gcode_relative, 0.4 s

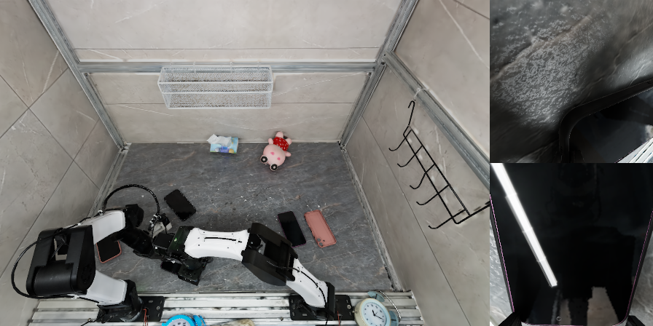R 115 99 26, -2 -3 -100, 94 -34 -1, 65. L 163 237 17, -18 -52 -84, -27 -79 55, 7. Camera -117 -57 888, 64 -1 -77, -1 -100 0

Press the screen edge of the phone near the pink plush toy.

T1 G91 G1 X0.7 Y-0.3 Z2.8 A0.1 B0.2 C0.0 S64.9
T2 G91 G1 X-0.2 Y-0.4 Z-0.6 A-0.1 B0.5 C-0.1 S0.0
